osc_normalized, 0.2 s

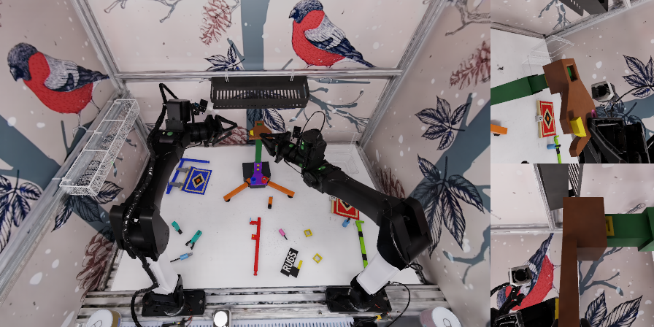R 443 -4 347, 67 74 -3, -2 -1 -100, 8. L 448 108 380, 41 -87 -28, -26 -41 87, 47. Camera -126 65 876, 65 -1 -76, -2 -100 -1

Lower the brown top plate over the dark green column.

[0.000, -0.001, -0.037, 0.000, 0.000, 0.000, 1.00, 0.000, 0.000, 0.000, 0.000, 0.000, 0.000, -0.06]
